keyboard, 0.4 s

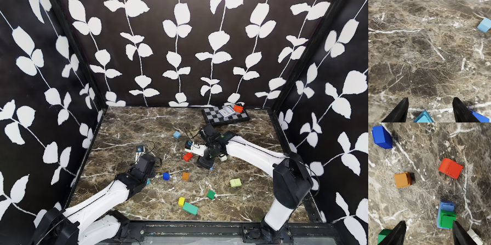R 93 785 412, -31 94 14, 36 -2 93, 60. L -177 796 390, -10 70 70, 99 -1 14, 58. Camera 898, 1 77 64, 100 -1 0

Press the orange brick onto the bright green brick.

R> a45 f39 s28 k1 q8 l1 L> a4 f2 q1 x1
